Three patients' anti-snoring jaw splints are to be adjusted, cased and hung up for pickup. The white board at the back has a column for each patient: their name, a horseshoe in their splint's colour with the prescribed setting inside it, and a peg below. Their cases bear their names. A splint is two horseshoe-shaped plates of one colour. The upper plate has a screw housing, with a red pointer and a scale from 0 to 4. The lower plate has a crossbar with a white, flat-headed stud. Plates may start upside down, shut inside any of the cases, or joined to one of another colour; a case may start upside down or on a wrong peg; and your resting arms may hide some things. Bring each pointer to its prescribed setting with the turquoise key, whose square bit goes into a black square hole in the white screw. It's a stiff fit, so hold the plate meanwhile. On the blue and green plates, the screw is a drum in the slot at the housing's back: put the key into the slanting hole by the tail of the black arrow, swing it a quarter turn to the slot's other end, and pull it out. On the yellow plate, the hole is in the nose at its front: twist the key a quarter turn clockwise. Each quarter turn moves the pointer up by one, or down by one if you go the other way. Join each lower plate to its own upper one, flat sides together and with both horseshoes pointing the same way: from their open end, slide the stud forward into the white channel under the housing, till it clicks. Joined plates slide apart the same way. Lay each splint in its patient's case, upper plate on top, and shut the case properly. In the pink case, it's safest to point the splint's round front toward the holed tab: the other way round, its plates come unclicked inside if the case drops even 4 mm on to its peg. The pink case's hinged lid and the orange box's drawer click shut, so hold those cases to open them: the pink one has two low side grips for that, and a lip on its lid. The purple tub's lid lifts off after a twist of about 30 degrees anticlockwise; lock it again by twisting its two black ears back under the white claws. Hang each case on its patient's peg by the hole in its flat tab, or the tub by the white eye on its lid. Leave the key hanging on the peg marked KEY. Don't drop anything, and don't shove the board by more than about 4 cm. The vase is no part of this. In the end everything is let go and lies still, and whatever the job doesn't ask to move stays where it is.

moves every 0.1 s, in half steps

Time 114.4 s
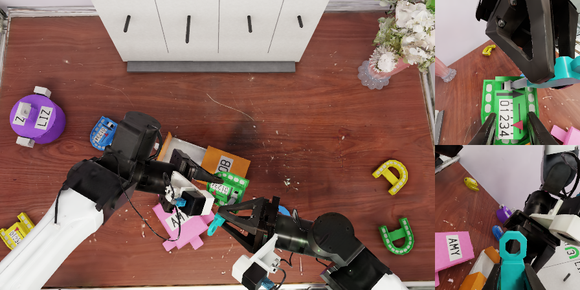C576 R503659255404513524503419558022 L503668269589543488470537412033

R500532484553480472490
R500522492534488480490
R499512496518492488490
R499504498501496494490
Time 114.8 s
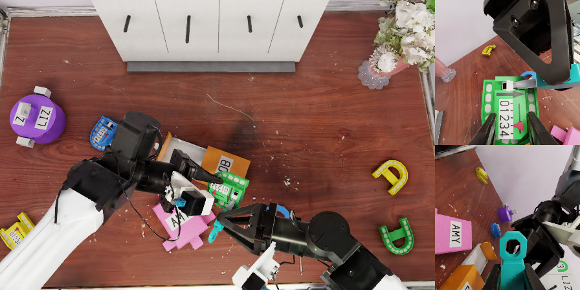C576 R504663252404518520490408537022 L503668269589543487470537412033

R498500500492500498490
R493494494488500499490
R490490489485502500490
R485486480485502500490
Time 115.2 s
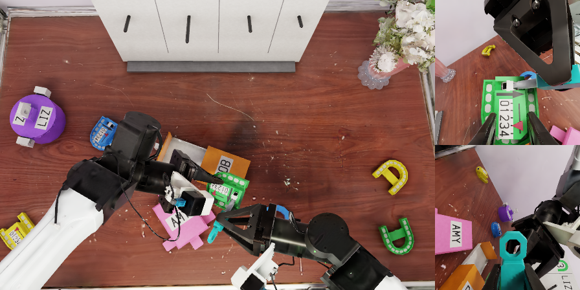C576 R503663252404519521490408538022 L503668269589543487470536412033

R480480472487500501490
R481482477487500501490 L501502504
R486484488489502501490 L501502504
R492486498491502502490
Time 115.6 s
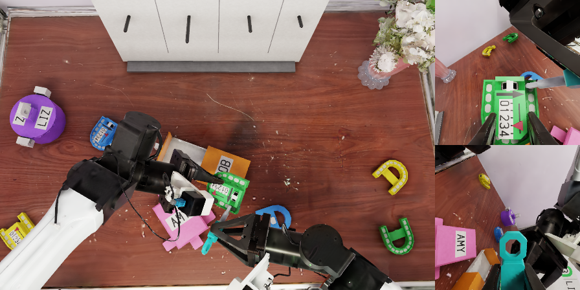C576 R501662247404520519489409541022 L503668269589543487470537412033

R495484503493502502490
R495480505495502503490
R495478505 L498504500
R495474505499502506490 L498504500
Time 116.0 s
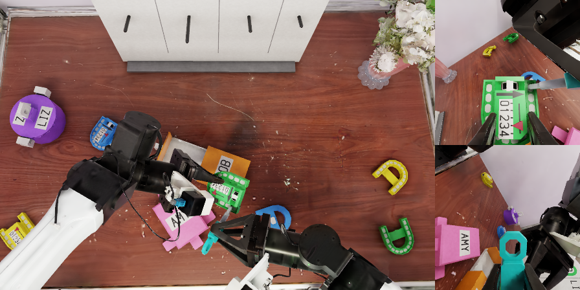C576 R501664247405522520488411543022 L504668269589543487470537412033

R493472504499500506490
R493476502500500506490 L498504500
R496484501 L498504500
R498496500 L498504500
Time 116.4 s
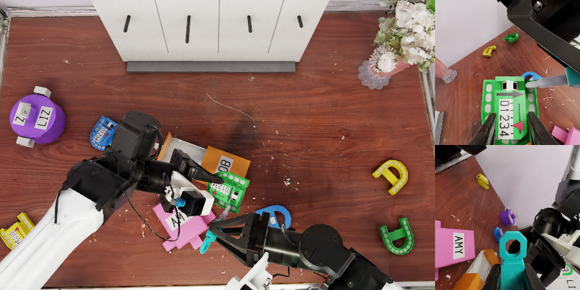C576 R500661248404520520490410543022 L504668269589543487470537412033

hold
hold
hold
hold
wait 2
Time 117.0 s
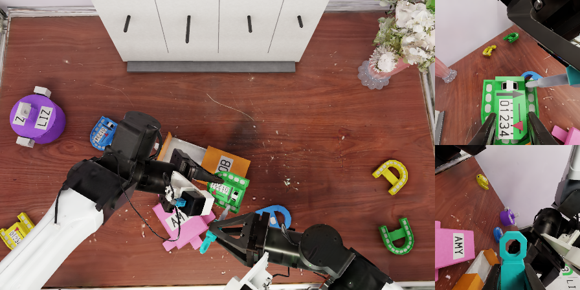C576 R500660248404520520490410543022 L503668269589543488470537412033

hold
hold
hold
L494508515498496501490
L486514530497490503490
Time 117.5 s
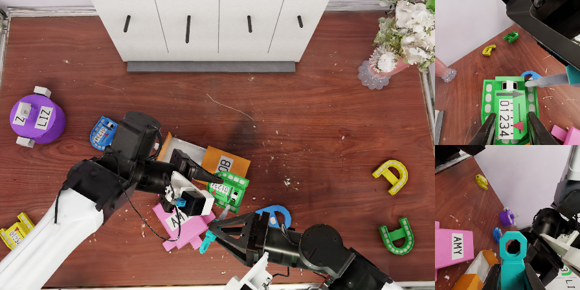C576 R500660248404520520491410543022 L503668269589543488470537412033

L459524556494478509490
L433536578490466514490
L394538574485458517490
L370536558483456518490
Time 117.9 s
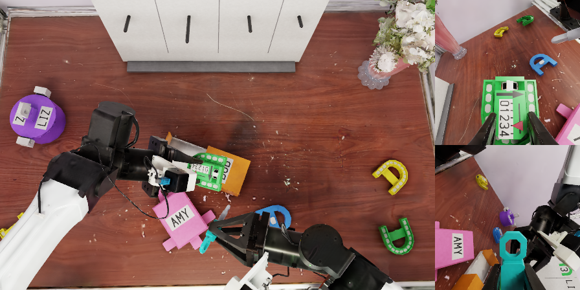C576 R500660248404520520491410543022 L491672280588548503485532406033

L353530535479456519490
L347526517479458519490
L346524506479462517490
L347526502476464514490
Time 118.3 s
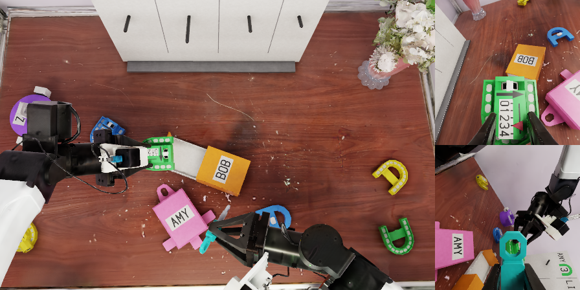C576 R500660248404520520491410543022 L465674287580557521509523403033

L347528502474466512490
L350520507474466512490
L354526506475468510490
L357536501471468507490
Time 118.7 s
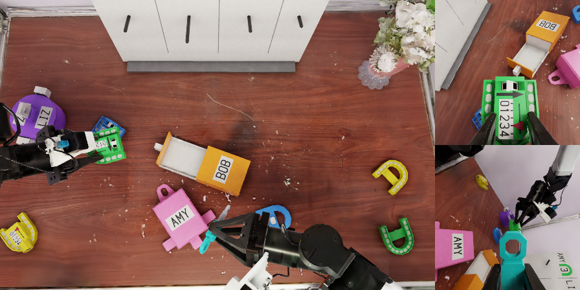C576 R500660248404520520491410543022 L438677291570564533531515406033

L376562477470468503490
L393584456469470500490
L418606440471472499490
L433622431472472497490
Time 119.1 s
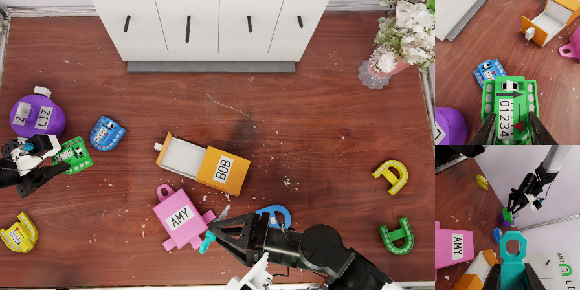C576 R500660248404519520491410543022 L420688285562569537549503413033

L454616447478480497490
L467602469488488499490
L484578490
L493564496
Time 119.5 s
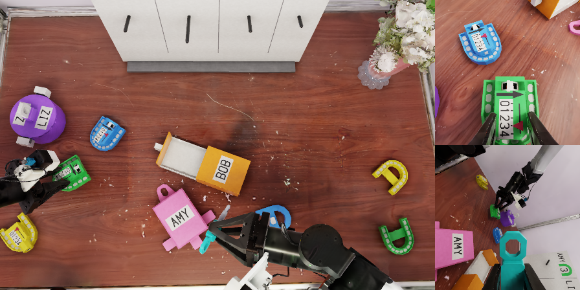C576 R500660248404519520491410543022 L415701280559571537556496417033

L499548498
L501540496
L501530494
L504526491
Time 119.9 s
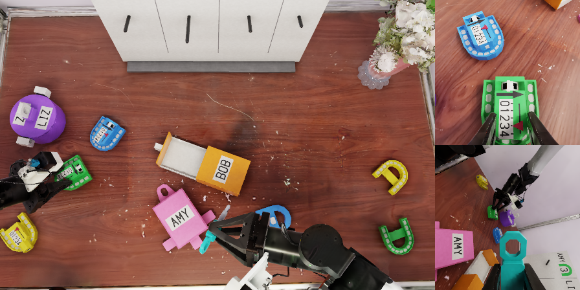C576 R500660248404519520491410543022 L414706281558572538556499417033

L505522489495502497490
L507520487495502495490
L507518487493502494490
L508518485493502494490
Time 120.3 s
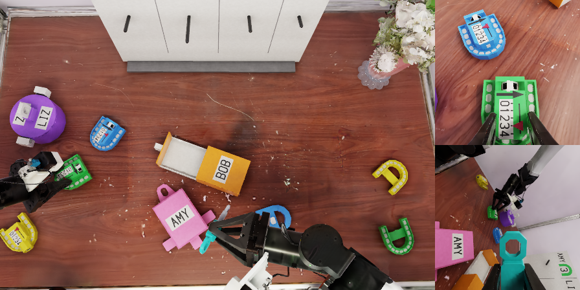C576 R500660248404519520491410543022 L414706281558572539556500417033

L508518485493502494490
L508516485493502494490
L507514487493500494490
L507508489
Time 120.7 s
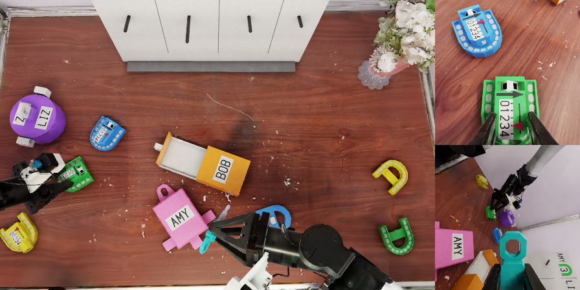C576 R500660248404519520491410543022 L414708280559572537555497417033

L504502493
L503502495
L503502495
L503502495
L503502495
L505502495
L503502497
L505502497
L503500497
L503502497
L503502497
L503502497
L503502497
L503500497
L503500497
hold
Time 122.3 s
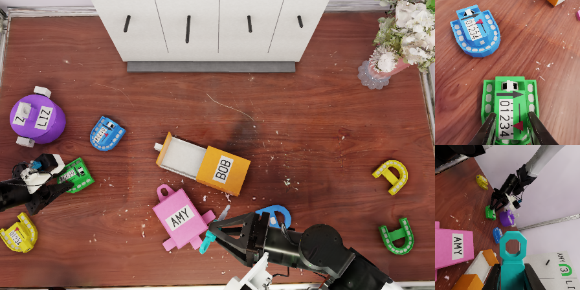C576 R500660248404519520491410543022 L414708279560571537556496417033

hold
hold
L500502500500500502521
L500502500500500502521
L498502500500500502519
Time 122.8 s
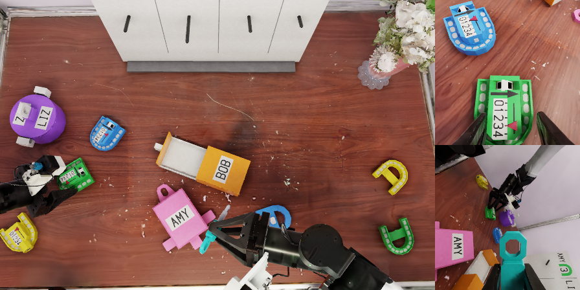C576 R500660248404519520491410543022 L415709278561571534556492417053

L489496510505500503500
L479480511509500506500
L470468505509502506500
L456446495505496505500
